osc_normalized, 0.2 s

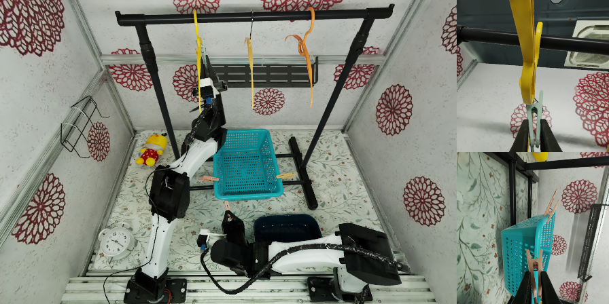R 199 62 162, 93 22 -30, 29 8 96, 11. L 489 127 561, 44 17 88, 7 -99 15, 12. Camera -126 64 895, 64 0 -77, -1 -100 0

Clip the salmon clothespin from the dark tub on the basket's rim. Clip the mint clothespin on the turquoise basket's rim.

[0.068, -0.042, -0.005, 0.001, -0.001, -0.041, 0.82, 0.000, 0.000, 0.000, 0.000, 0.000, 0.000, 0.82]
